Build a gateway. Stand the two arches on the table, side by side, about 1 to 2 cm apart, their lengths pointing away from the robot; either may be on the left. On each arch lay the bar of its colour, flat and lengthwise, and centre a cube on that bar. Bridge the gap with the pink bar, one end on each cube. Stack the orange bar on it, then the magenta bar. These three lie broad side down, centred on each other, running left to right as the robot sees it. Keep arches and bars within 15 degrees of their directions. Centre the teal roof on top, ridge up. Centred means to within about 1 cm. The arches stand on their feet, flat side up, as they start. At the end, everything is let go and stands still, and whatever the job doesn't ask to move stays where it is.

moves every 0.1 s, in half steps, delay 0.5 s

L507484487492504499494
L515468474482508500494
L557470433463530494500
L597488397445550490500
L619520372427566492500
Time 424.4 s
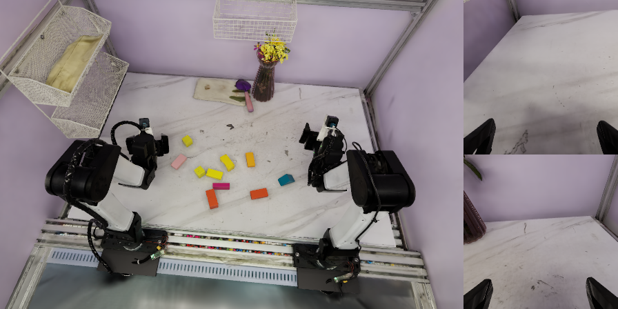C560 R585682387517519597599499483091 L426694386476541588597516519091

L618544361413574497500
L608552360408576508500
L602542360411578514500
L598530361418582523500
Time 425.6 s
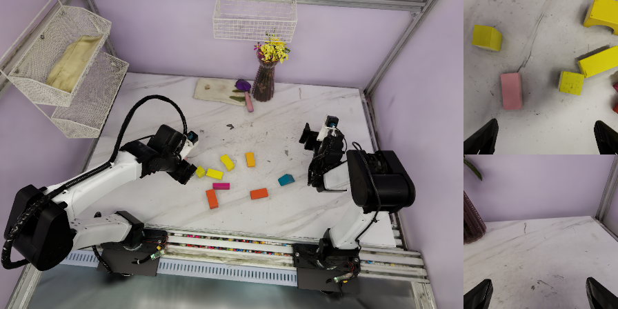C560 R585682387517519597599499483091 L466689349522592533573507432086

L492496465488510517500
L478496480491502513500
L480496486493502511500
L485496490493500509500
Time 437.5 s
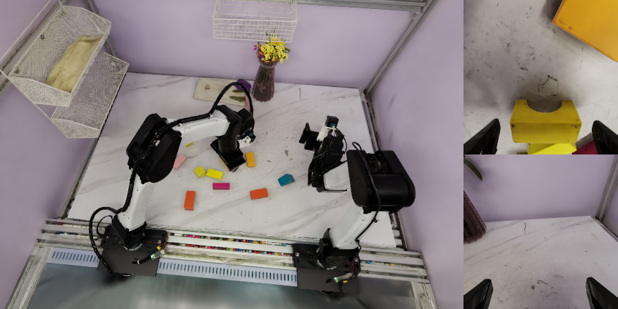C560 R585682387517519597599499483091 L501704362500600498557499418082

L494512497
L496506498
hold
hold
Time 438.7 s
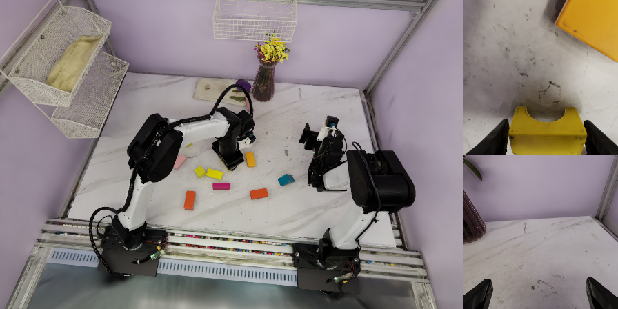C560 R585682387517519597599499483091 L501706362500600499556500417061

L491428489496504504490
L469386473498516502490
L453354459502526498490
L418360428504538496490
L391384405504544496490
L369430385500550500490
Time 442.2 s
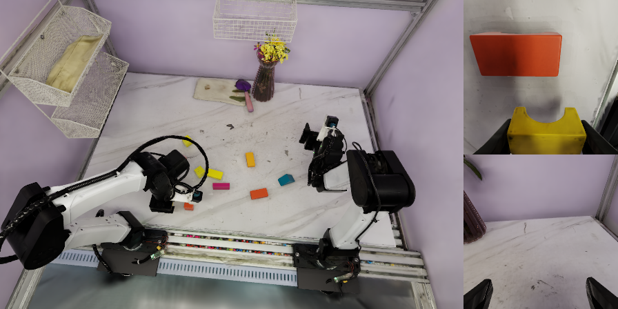C560 R585682387517519597599499483091 L454699321499600500491500400057

L533510531500502498490
L536522532
L531534529
L520532516
L511530507
L504526498
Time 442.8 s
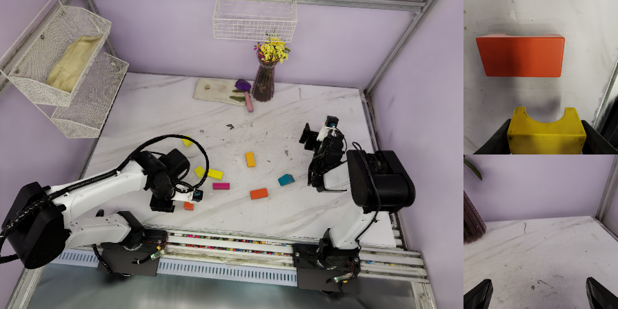C560 R585682387517519597599499483091 L455699322499600500491500400057

L497526490498502502490
L495522490
L493520491
L493518491
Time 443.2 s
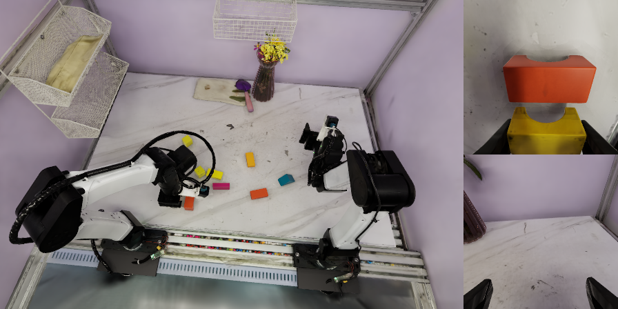C560 R585682387517519597599499483091 L459702326500600500491500400057

L493518489496500504490
L493518489496500504490
L493514491
L497508494
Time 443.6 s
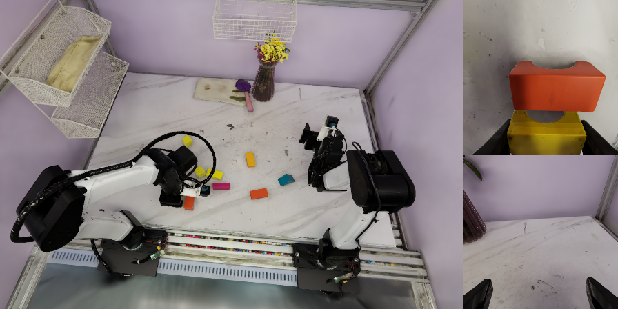C560 R585682387517519597599499483091 L460703327501600501491502400057

hold
hold
hold
hold
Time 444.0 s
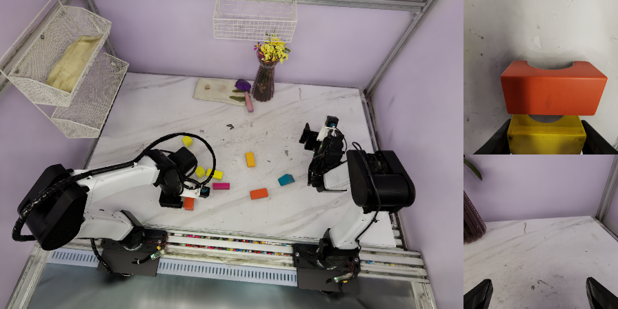C560 R585682387517519597599499483091 L459705326500600500491500400057

hold
L498500500498500502523
L498500500500500502523
L498500500500500500515
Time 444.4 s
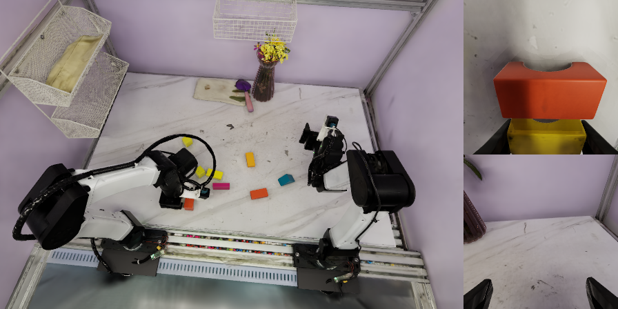C560 R585682387517519597599499483091 L459705326500600500491500400057

hold
hold
hold
L496466496498502502500
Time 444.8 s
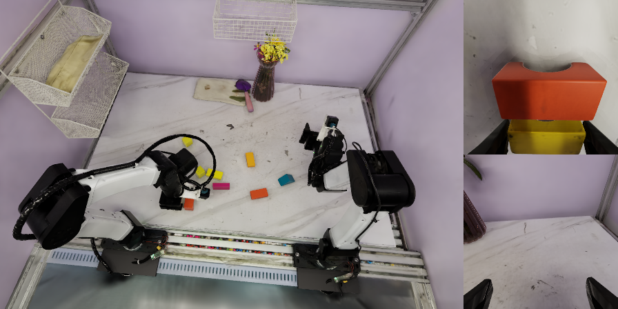C560 R585682387517519597599499483091 L459706326500600500491500400070

L491436489494502503500
L520400514495508492500
L548380539498512482500
L586416567497520476500
L608462583493524475500
L616506588487526477500
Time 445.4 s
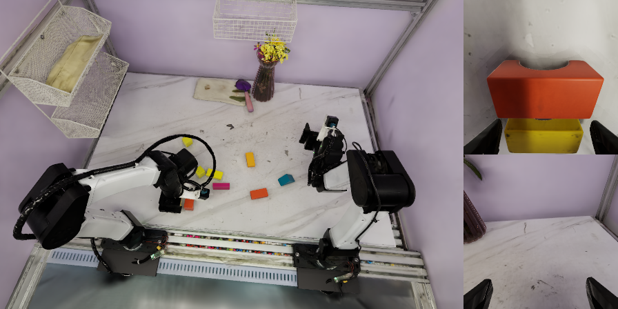C560 R585682387517519597599499483091 L458704325499600499491499400078

L623516595491526475500
L608510587497520474500
L593502576500516478500
L557496546500510484500
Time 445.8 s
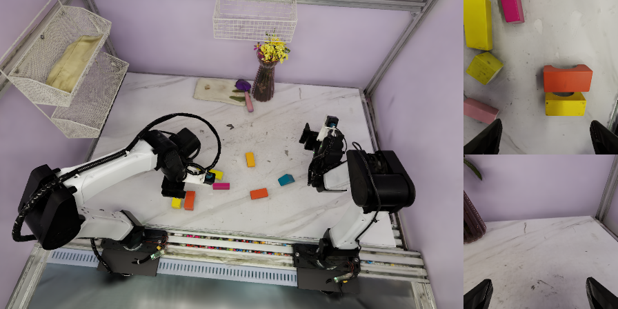C560 R585682387517519597599499483091 L467689333507600501485502401078

L535494526500508486500
L517492510499504490500
L513492509499502490500
L513492509499502492500
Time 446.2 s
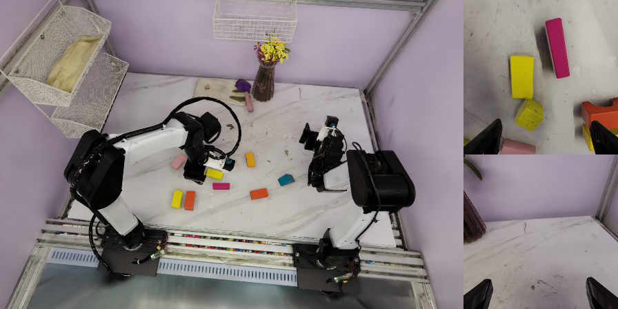C560 R585682387517519597599499483091 L485693348513599494474497403078

L513492509499502492500
L511494509499502494500
L509496507
L504500504
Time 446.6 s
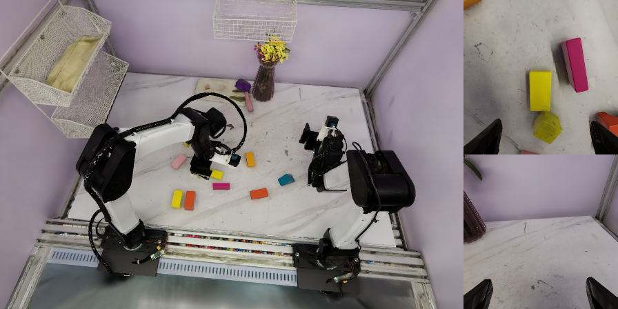C560 R585682387517519597599499483091 L487693350515599494472498404078

hold
hold
hold
hold
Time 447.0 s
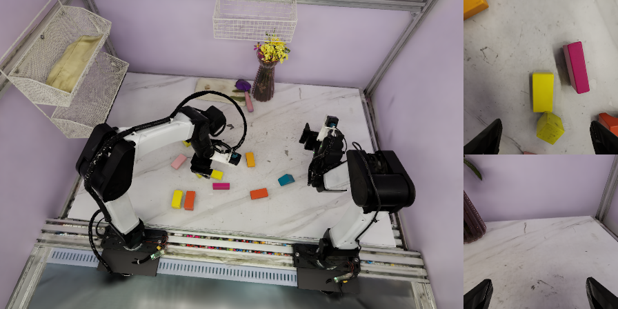C560 R585682387517519597599499483091 L488692351518598493471499404078

L512524501502498498464
L522550500504498498464
L520572496502498498481
L511586491
L505570487
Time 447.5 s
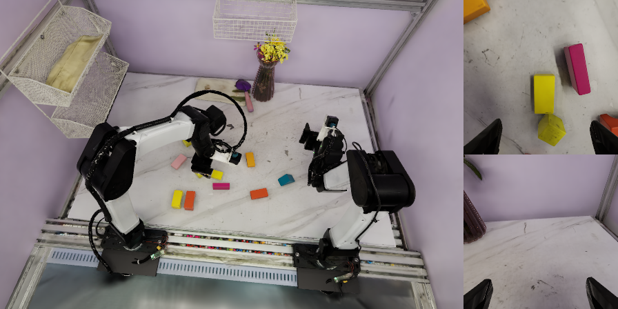C560 R585682387517519597599499483091 L489692351519598493471498404078

L503550488500498502500
L503528490
L503516490
L497514486
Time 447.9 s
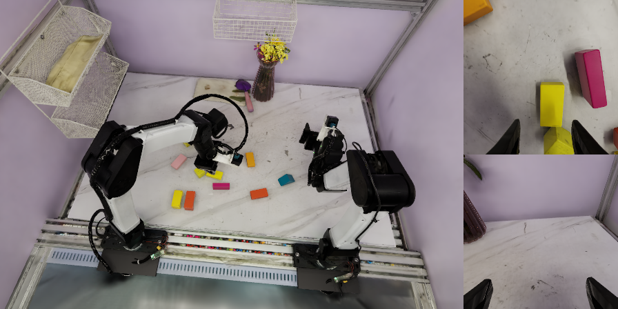C560 R585682387517519597599499483091 L491700352520598493471499404043

L494514485
L492514483
L492514483496500504500
L492512485
